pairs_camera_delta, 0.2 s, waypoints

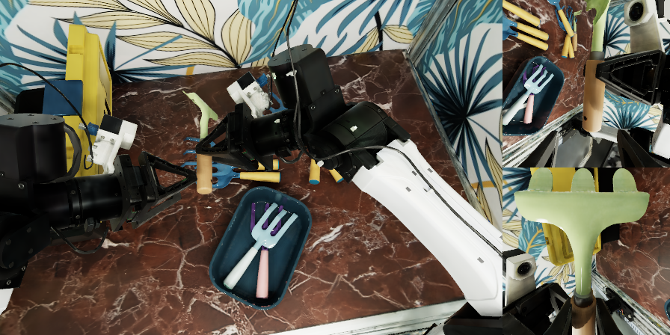R -68 -26 502, -90 19 40, 44 37 82, 22. L -103 27 461, 78 -10 62, 52 -47 -72, 56. Camera 757, 0 -40 -92

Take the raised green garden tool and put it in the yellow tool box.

R: position x=-9 y=-4 z=-16 rotation rx=+2.5 ry=-3.9 rz=-0.4 grip=-22 | L: position x=+14 y=-12 z=+0 rotation rx=+2.7 ry=+1.4 rz=-0.6 grip=-1
